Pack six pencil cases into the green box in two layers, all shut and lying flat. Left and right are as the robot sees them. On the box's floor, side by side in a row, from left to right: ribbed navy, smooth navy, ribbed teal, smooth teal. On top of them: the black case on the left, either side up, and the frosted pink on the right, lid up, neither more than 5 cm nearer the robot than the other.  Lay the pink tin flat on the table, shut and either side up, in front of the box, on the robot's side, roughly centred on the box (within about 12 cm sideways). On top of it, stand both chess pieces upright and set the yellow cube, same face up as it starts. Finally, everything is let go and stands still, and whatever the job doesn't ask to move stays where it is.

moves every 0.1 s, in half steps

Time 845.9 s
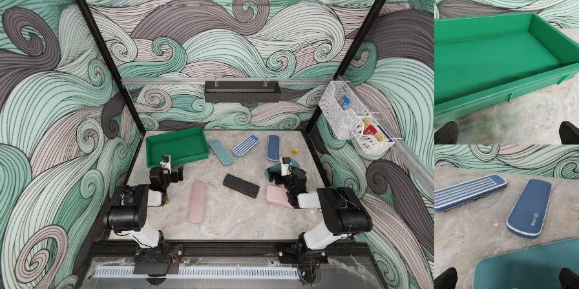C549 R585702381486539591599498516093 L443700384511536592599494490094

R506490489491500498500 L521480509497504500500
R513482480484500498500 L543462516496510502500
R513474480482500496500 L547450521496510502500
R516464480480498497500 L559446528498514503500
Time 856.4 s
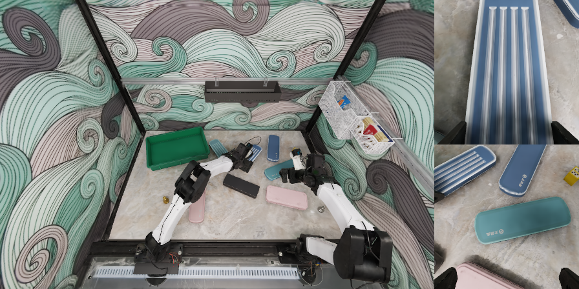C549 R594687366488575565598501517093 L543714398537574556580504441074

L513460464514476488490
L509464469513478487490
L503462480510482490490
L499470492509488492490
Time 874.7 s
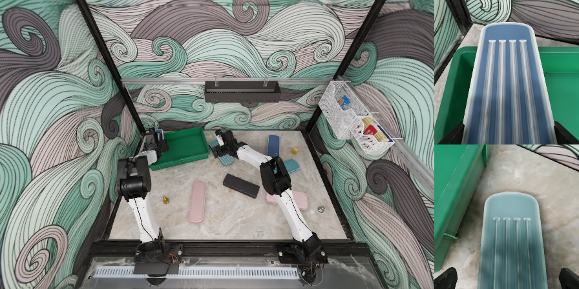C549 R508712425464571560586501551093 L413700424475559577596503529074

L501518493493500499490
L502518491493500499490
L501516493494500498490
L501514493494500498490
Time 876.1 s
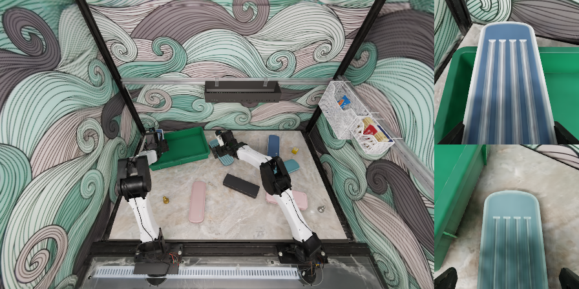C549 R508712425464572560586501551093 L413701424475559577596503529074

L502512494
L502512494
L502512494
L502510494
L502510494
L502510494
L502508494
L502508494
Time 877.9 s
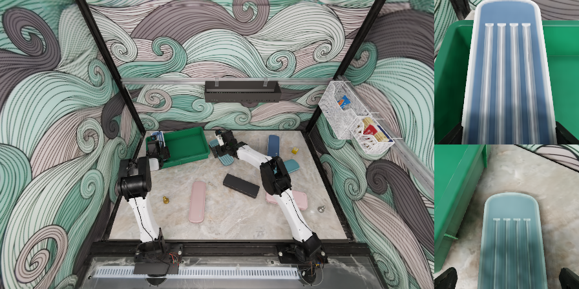C549 R508712425464571560586501551093 L414709418474556579596502529075

L499440517530500511490
L497430526530500511490
L494420533530500511490
L493418535530500511490
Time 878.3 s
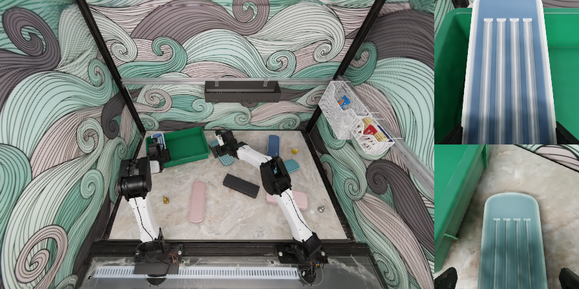C549 R508712425464571560586501551093 L415711416475556579596502529075

L493418535530498511490
L493418535530498511490
L494422533528500509490
L494424533528500509490
L495424532528500509490
L495426532527500508490
L495428532528498507490
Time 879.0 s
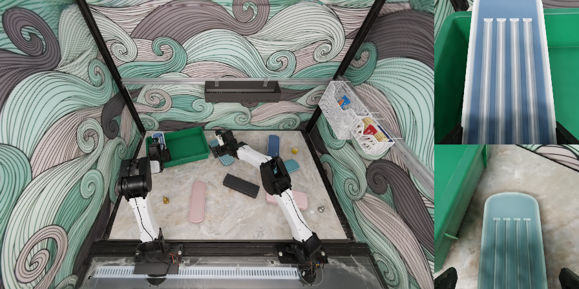C549 R508712425464571560586501551093 L415711417474555579596505528075

L494430531528498504490
L492432529527498501490
L491436528527498501490
L490444525523498500490
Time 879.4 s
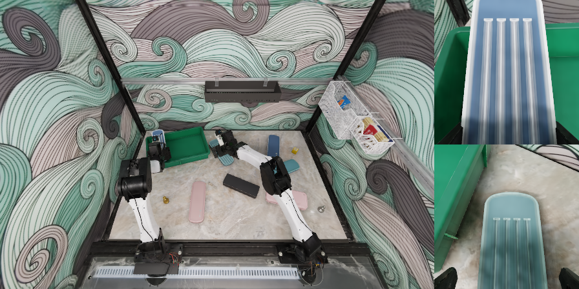C549 R508712425464571560586501551093 L415707418473550582596505528075

L492460519518498499490
L495476513511498499490
L497484510507498498490
L498492506
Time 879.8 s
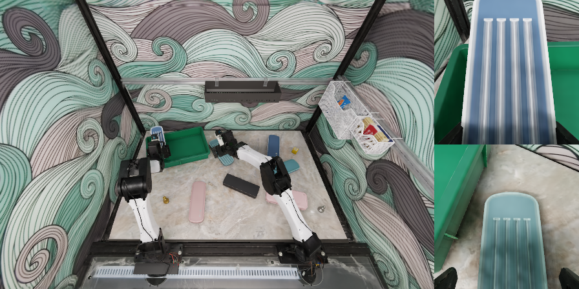C549 R508712425464571560586501551093 L415703420473546585596504528075

L498496503
hold
hold
hold
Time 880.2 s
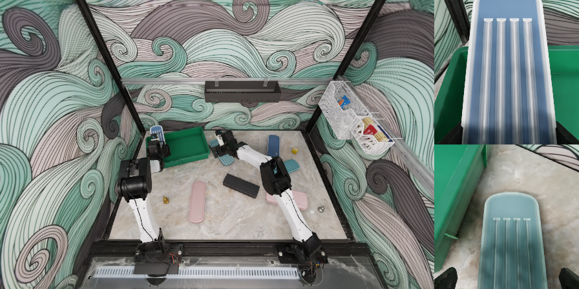C549 R508712425464571560586501551093 L415702421473545585596503529075

R506510505 L496500499496500499490
R511518509 L493500499494500498490
R509532507 L492502497490500497490
R508546506 L496508492485500496490
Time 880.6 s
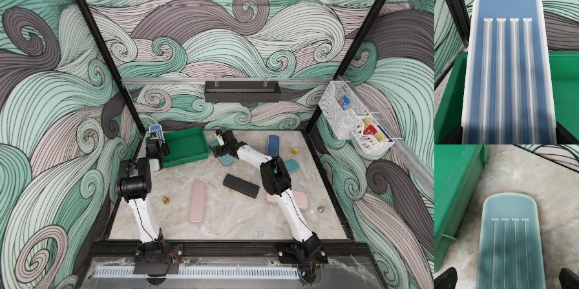C549 R508711426464571561586501550093 L414701422472545585595503530075

R509558502 L499514489482500496490
R508572493 L501516488481500495490
R507570491 L503518487481500495490
R508558493 L503518487481500495490
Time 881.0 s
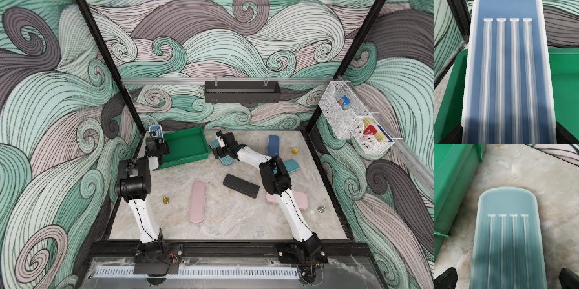C549 R509715425464571561587501550093 L414701422473549583595503530075

R504544498 L502518484481502495490
R504538498 L503518487481502495490
R505538497 L504518485481502495490
R505540497 L503516487481502495490
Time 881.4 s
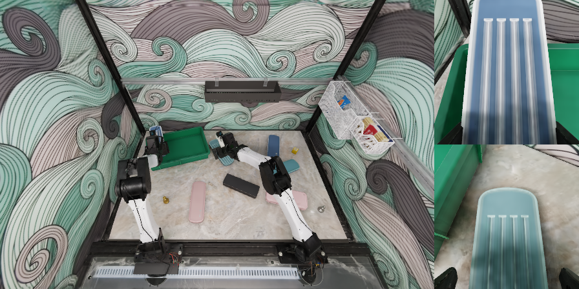C549 R509716426464570562587501550093 L414701421473555579595504530075

R507538495 L504518485479502494490
R505530497 L502520484479502494490
R502514497 L504520482479502494490
L504524482479502494490
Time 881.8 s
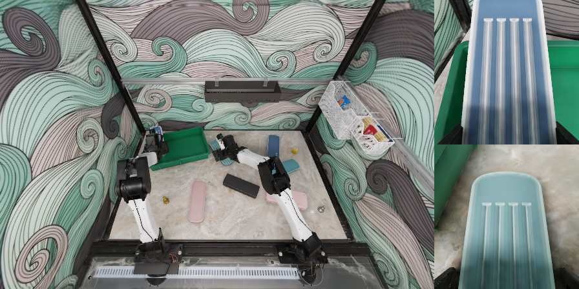C549 R509721425465571560587501550093 L413701421474559576595504530075

L505524481479502494490
L505524484479502494490
L505532481482502494490
L506540479484502495490
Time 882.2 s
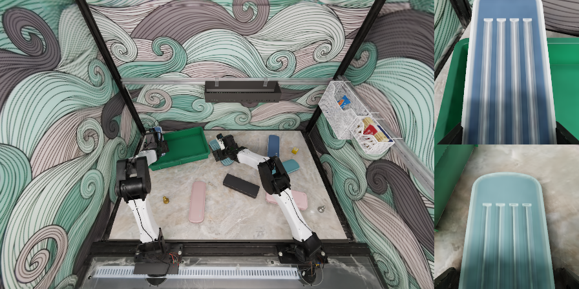C549 R509721425464571560586500550093 L413701421475563574595504530075

L506552479485502496490
L506560479487502497490
L506570479485502496490
L506580479485502496490
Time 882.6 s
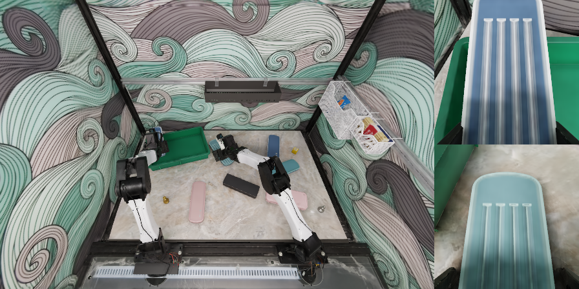C549 R509721425464571560586500550093 L413701421475563574595504530075

L506590479484502495490
L506600479481502495490
L506594477481502495490
L504588478479502494490
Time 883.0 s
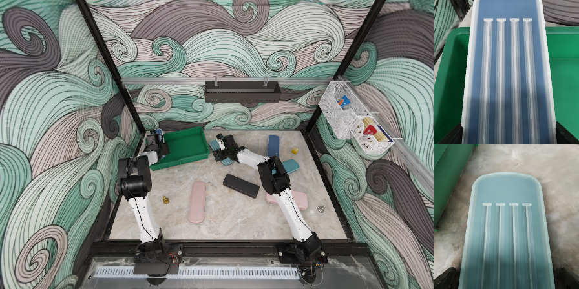C549 R509721425464571560586500550093 L413705421475564573595504530075

L505582481479502494490
L504580482478502493490
L503576487478502493490
L501578488475502493490
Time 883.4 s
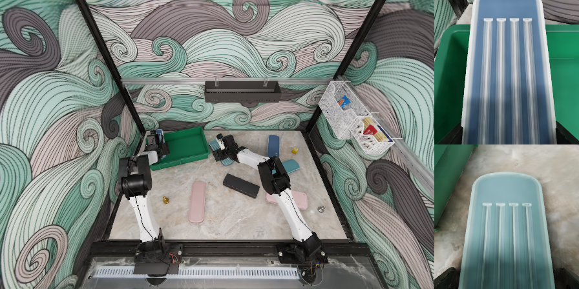C549 R509721425464571560586500550093 L413707423475564573595503530075

L503582487471502492490
L505584481469502494490
L505584471469502494490
L508586463471502495490
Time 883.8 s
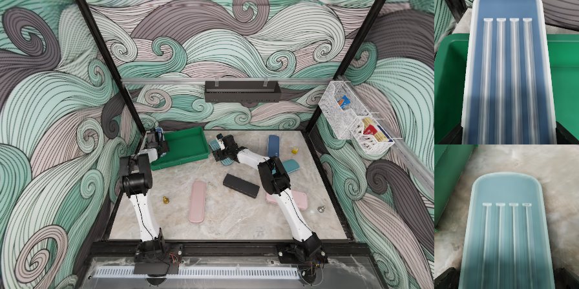C549 R509721425464571560586500550093 L413706426476565572595503530075

L508588461472502493490
L507586462472502493490
L507586462472502493490
L507584462471502495490
L508582461471502495490
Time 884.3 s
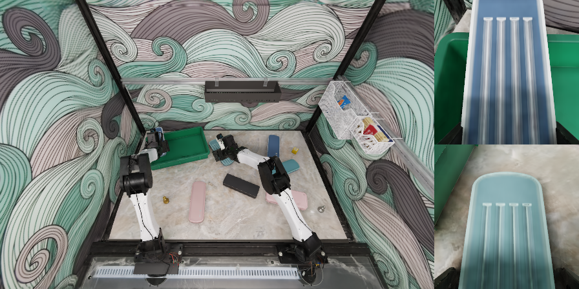C549 R509721425464571560586500550093 L412707427476564573595502530075

L508576458471502495490
L507572455471502495490
L510568455472502496490
L510566455472502496490
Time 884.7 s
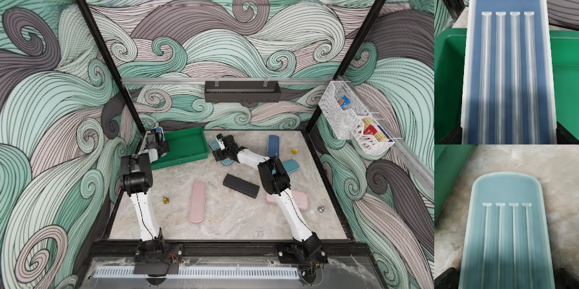C549 R509721425464571560586500550093 L412709427476564573596502529075

L510562455472500496490
L509560456474500495490
L509556456475500496490
L508552458475500496490
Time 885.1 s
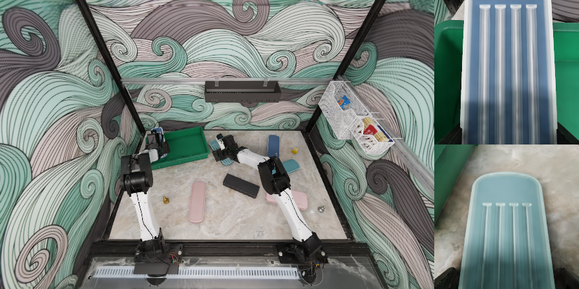C549 R509721425464571560586500550093 L413711426477566571596502529075

L508546461477500497490
L505534471481500498490
L503528474484500498490
L505528474484500498490
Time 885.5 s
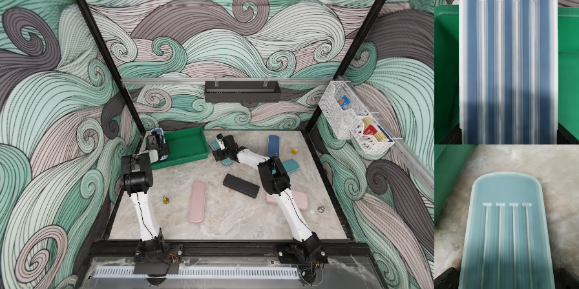C549 R509721425464571560586500550093 L413713425477568570596502529075

L505528474484500498490
L505528474484500498490
L505528474484500498490
L505528474484500498490
L505528474484500498490
L505528474484500498490
L504528475484500498490
L503528474484500498490
L500500490494500501490
L496472505503500502490
L498454499500500503490
L502436494496500502490
L505428484490500500490
L508418476488500499490
